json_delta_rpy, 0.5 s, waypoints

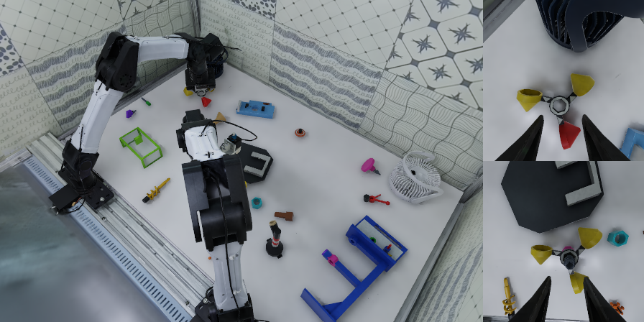R 244 -20 87, 25 -1 -97, -1 -100 1, 43. L 523 326 52, 26 26 -93, 73 -68 1, 54. Camera -112 -423 856, 46 40 -79, 66 -75 0

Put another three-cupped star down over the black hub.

{"right": {"position": {"x": 0.0, "y": 0.0, "z": 0.1}}, "left": {"position": {"x": 1.4, "y": 7.6, "z": -24.0}, "rotation": {"roll": -0.3, "pitch": 1.5, "yaw": 0.0}}}
